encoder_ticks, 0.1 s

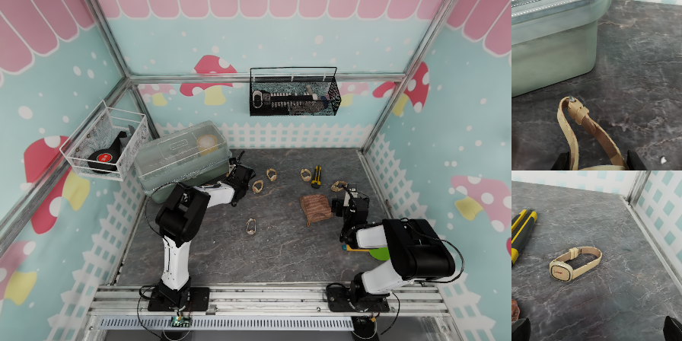R joints 0 90 17 50 17 -6, 365 -351 86, 88 -28 -38, -21 -95 21, 90. L joints -29 116 69 -1 -31 -28, 475 145 69, 75 18 -63, 22 -97 -2, 37. Camera -122 47 861, 64 0 -77, 0 -100 0
2049,3070,2243,2616,2238,1980,90,1717,3364,2834,2042,1698,1729,37

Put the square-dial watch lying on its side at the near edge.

2049,3070,2243,2616,2238,1980,90,1714,3352,2834,2034,1704,1736,27
